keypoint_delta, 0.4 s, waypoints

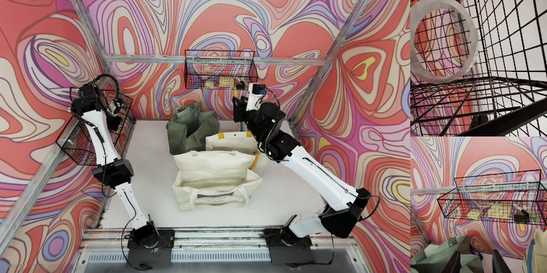R 135 414 519, -31 -1 95, 94 16 31, 35. L -418 597 536, -13 91 40, 95 23 -20, 2. Camera 886, 1 78 63, 100 -1 0

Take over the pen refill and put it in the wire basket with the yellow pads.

R495502498494498498502501501 L570431471546461561553471557
